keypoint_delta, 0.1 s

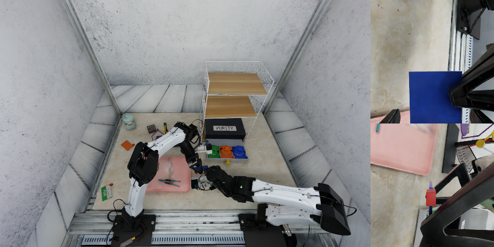R 99 743 337, -38 61 70, -13 -78 61, 3. L 67 756 358, 49 71 -51, 9 -62 -78, 72. Camera 890, 0 75 66, 100 0 0

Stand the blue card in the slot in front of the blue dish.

R500500500499496503501504497 L492487509499501504499496496
